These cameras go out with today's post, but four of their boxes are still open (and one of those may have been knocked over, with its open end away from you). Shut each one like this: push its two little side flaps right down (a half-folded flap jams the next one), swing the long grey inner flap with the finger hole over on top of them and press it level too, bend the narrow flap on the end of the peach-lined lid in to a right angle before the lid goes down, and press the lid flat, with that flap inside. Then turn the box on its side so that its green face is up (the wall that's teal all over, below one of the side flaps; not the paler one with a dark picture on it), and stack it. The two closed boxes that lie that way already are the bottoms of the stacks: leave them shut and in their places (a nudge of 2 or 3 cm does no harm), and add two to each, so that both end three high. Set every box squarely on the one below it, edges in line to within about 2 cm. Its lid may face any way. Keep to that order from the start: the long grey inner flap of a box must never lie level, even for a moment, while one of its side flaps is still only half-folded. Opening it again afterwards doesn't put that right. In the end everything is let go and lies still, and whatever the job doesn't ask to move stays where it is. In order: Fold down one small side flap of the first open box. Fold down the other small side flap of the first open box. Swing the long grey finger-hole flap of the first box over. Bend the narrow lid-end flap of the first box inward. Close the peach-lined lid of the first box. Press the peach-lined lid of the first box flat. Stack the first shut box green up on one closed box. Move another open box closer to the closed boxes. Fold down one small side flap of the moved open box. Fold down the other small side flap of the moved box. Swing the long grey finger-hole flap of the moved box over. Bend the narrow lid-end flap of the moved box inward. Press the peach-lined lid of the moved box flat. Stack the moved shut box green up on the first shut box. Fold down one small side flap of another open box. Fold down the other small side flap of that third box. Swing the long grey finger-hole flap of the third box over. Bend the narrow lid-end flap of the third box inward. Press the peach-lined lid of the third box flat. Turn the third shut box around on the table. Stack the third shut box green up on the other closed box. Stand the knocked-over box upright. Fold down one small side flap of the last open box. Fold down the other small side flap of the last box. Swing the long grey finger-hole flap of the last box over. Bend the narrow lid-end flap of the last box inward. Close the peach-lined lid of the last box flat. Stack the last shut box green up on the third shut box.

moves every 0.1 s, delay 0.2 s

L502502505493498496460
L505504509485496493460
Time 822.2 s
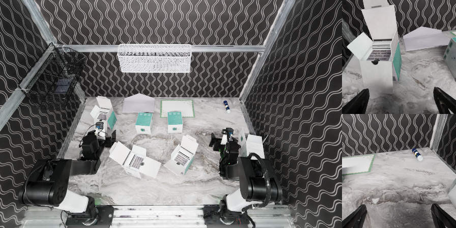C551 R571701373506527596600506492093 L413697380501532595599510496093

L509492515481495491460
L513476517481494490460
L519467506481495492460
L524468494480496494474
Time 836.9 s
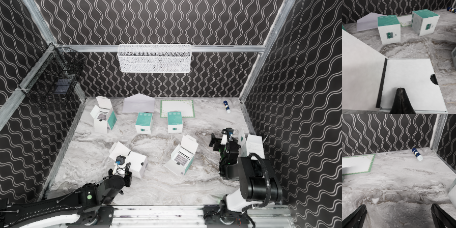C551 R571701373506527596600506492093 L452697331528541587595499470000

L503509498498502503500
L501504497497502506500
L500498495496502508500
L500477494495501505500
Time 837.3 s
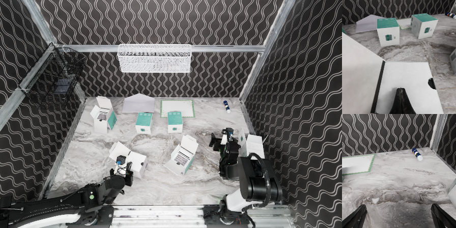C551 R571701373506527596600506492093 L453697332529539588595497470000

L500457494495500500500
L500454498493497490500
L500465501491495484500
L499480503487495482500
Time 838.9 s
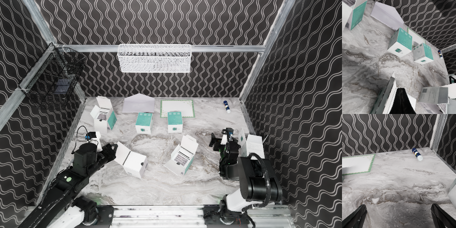C551 R571701373506527596600506492093 L436679346532550580577437508000

L484477526507504487500
L492490518508502497500
L502503509509502507500
L514499500512502517500
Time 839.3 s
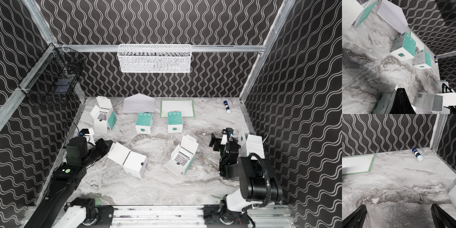C551 R571701373506527596600506492093 L429681352535550579568428516000

L514491497514499523500
L514483499517498526500
L513485501517497527500
L510495502512498521500
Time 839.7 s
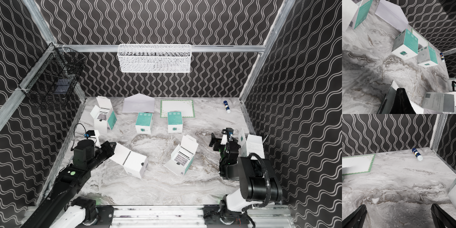C551 R571701373506527596600506492093 L434683350531550581578438508000

L506503503507499516500
L501506504503500508500
L501506503500502504500
L503501501498504502500
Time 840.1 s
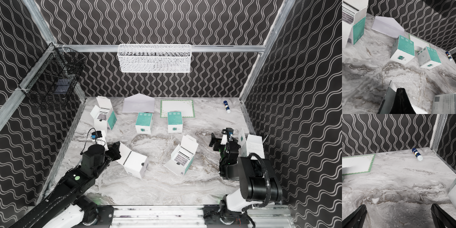C551 R571701373506527596600506492093 L439679349522544587588452502000

L504498499497504502500
L503485495495506504500
L502472491493508506500
L497471484492512509500
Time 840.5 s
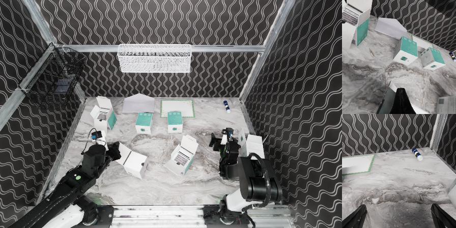C551 R571701373506527596600506492093 L438680349521546587589454503000

L492483478491515511500
L492500477491514511500
L494506477491515511500
L497502481493515510500
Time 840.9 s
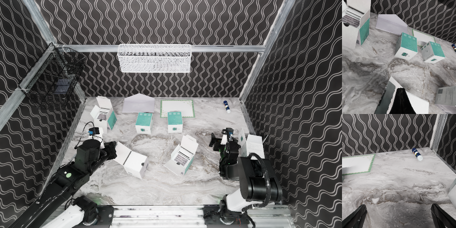C551 R571701373506527596600506492093 L435674345522554581592461501000

L496495485495513509500
L500491490498511506500
L501490492499510505500
L501491494500509504500
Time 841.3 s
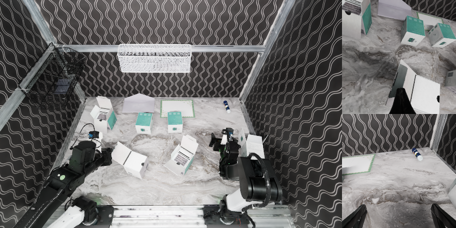C551 R571701373506527596600506492093 L432679339523564573596471496000

L499490495500508504500
L499490495500508504500
L499489495500508503500
L500489496501508503500
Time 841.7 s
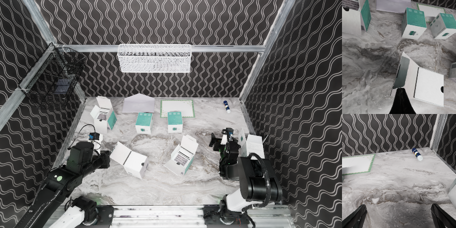C551 R571701373506527596600506492093 L431679336523568569597476492000

L502488498502507502500
L504487500503506500500
L505485502503505499500
L505485503504504498500
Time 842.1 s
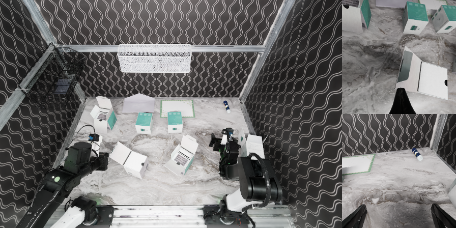C551 R571701373506527596600506492093 L429680334523571567597480489000

L504485504504503498500
L504485504504503498500
L504487504503502499500
L503491503502502499500
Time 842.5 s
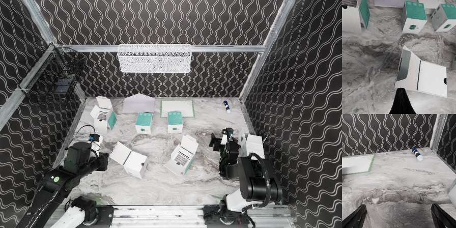C551 R571701373506527596600506492093 L430679334524571567597480487000

L502497502
L502501501
hold
hold
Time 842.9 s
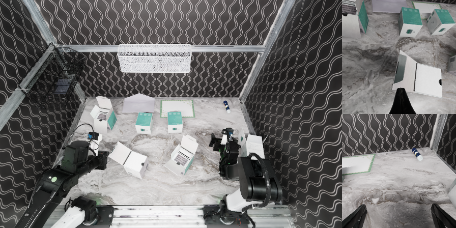C551 R571701373506527596600506492093 L431676335526569568597479485000

L497499501501499501500
L494498501
L494498501501499502500
L495498501
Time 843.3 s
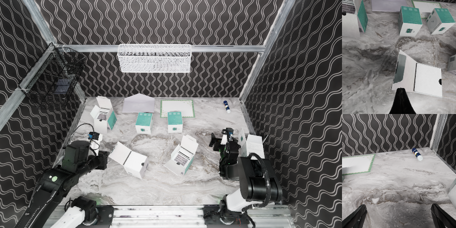C551 R571701373506527596600506492093 L430677335526569568597479485000

L498498500
L499498499
L499499499
hold
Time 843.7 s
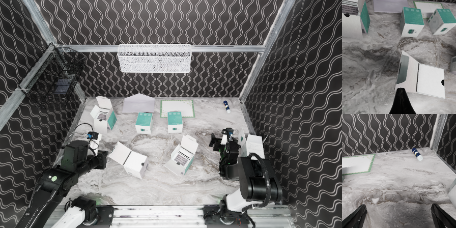C551 R571701373506527596600506492093 L429676335524569568597481485000

hold
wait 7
L495509511499504503500
L491519521497509507500
L489526528496512508500
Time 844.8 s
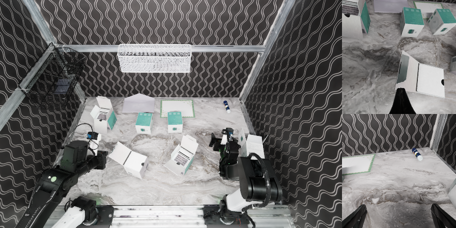C551 R571701373506527596600506492093 L429676335524569568597481485000

L494531529495513510500
L496531527496512511500
L513528519498509513500
L526526512498505515500
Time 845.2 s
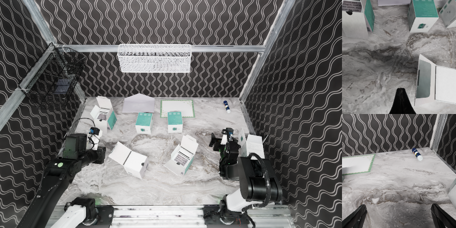C551 R571701373506527596600506492093 L424683343520576562598489481000

L528520506500503513500
L525503497499495506500
L523486488497490499500
L530479484498490497500
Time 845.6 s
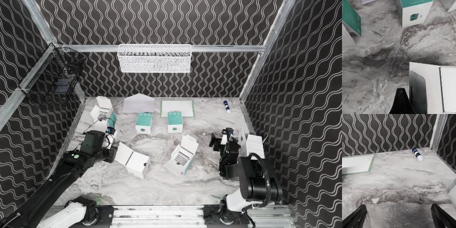C551 R571701373506527596600506492093 L433689346516580558595502470000

L534482483498491496500
L530493483497490498500
L517501487497490500500
L517509491499491500500
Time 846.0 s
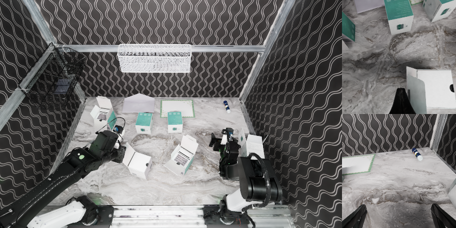C551 R571701373506527596600506492093 L446681342518578559596500471000

L521517493501493499500
L529525493501495498500
L524524496501495498500
L515534498501495499500
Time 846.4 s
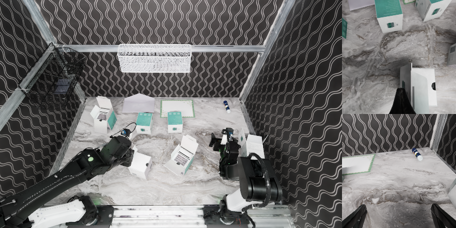C551 R571701373506527596600506492093 L455681338518578559596498472000

L510540498501496499500
L509549496500498500500
L507538497
L501532500500499501500
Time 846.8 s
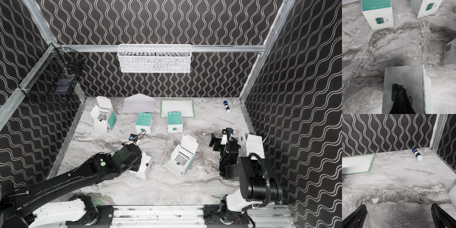C551 R571701373506527596600506492093 L462690336520578560596497472000

L496529502500499501500
L491524500499499503500
L490517497497500505500
L487508495496500507500
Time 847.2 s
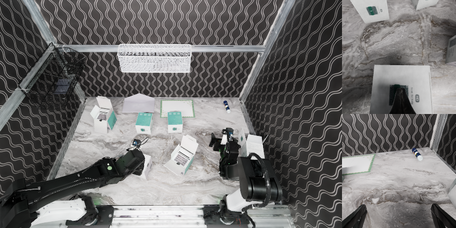C551 R571701373506527596600506492093 L464698336521578559596496471000

L485503493494499508500
L488484495495499507500
L493466498498499503500
L495472499
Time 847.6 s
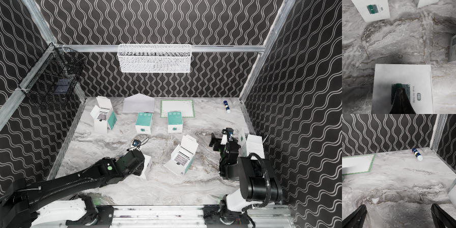C551 R571701373506527596600506492093 L462697335519579558596499471000

L492489497498499502500
L488506494496499505500
L489511495496499505500
L492509497497499504500
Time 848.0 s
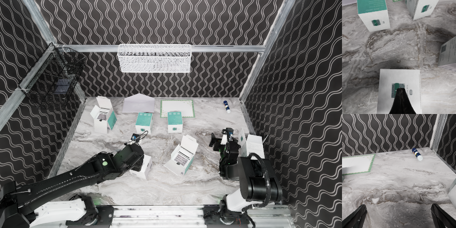C551 R571701373506527596600506492093 L464687336521578560596497471000

L493507498498499503500
L494507498498500503500
L496506498
L497505498
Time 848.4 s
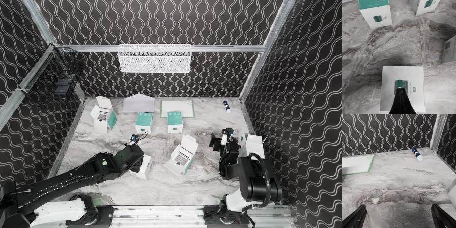C551 R571701373506527596600506492093 L462688336518579558596499472000

L498504498
L499504499
L499504499
L499503499
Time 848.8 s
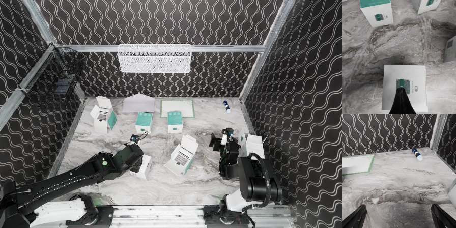C551 R571701373506527596600506492093 L461689335517580558596500472000

L500502499
hold
hold
hold
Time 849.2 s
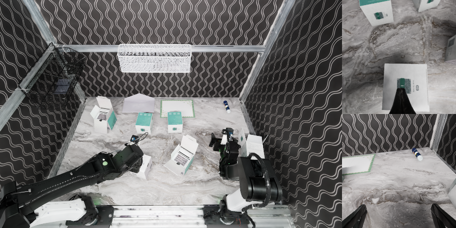C551 R571701373506527596600506492093 L461689335517580557596500471000

L505507495
L510513490
L510523492
L508527497
L504522503503496497500
L505514505504496497500
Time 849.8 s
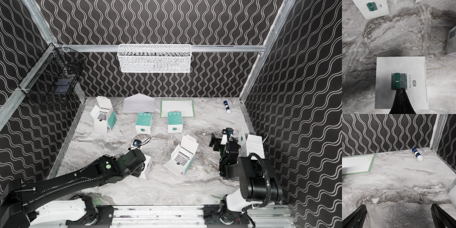C551 R571701373506527596600506492093 L462696332516582554595502469000

L504510503503497498500
L501511501
L499510498
L497509497498499502500
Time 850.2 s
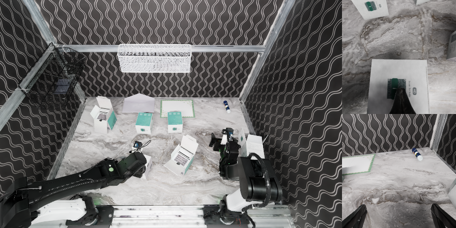C551 R571701373506527596600506492093 L464698333518579559596499471000

L497487496497499502500
L497465496497499503500
L498466495498500502500
L501472498
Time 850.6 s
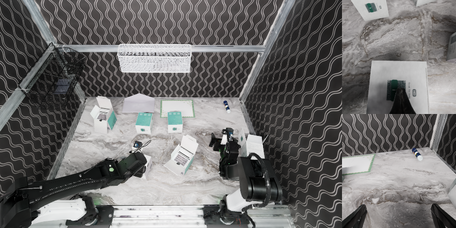C551 R571701373506527596600506492093 L463697333517579558596500471000

L497490496
L497495496
L500493498
L502492499
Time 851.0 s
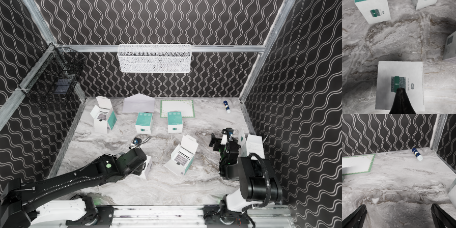C551 R571701373506527596600506492093 L463691333516580557596501471000

L503492500
L504492501
L504493501
L503496501
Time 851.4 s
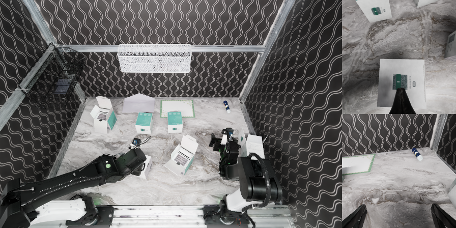C551 R571701373506527596600506492093 L462691333516581557596502472000

L501498500
hold
hold
hold
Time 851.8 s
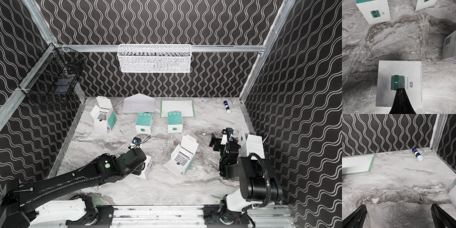C551 R571701373506527596600506492093 L463690333517580557596500472000

hold
L512506499500497500500
L525512497500495501500
L522523499500495501500
L511531503501494501500
L500528506502495500500
L496527505502496501500
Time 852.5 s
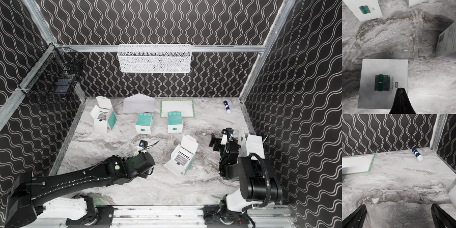C551 R571701373506527596600506492093 L470693330517581556596500472000

L497521505502497501500
L497515504502498501500
L496511504501498502500
L495509503501498503500
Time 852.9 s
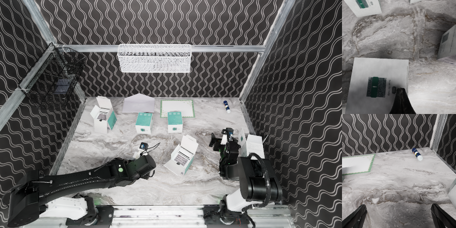C551 R571701373506527596600506492093 L471698331517580557597498474000

L494488502501498504500
L494466502501498504500
L494467503501498503500
L493479503501498503500
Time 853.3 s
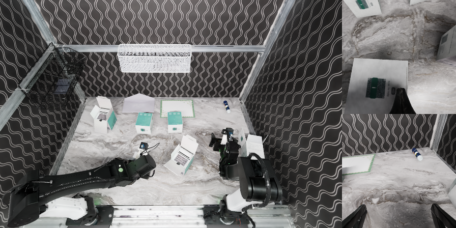C551 R571701373506527596600506492093 L471696331517580557597498475000

L487500500499498505500
L487508499499499507500
L491507500500499505500
L493505501500499504500
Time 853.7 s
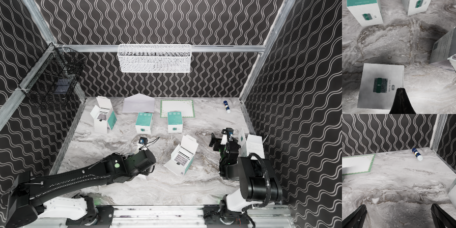C551 R571701373506527596600506492093 L472688332518579558597497475000

L494505502500499503500
L496505501
L497504501
L497504501
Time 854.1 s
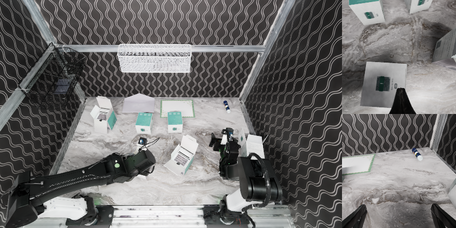C551 R571701373506527596600506492093 L471688331516580558597499475000

L497504501
L498504500
L499503500
L500502500
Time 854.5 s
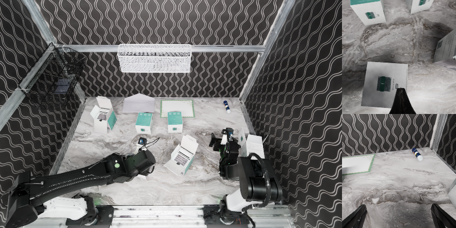C551 R571701373506527596600506492093 L470689332515580558597499476000

hold
hold
hold
hold
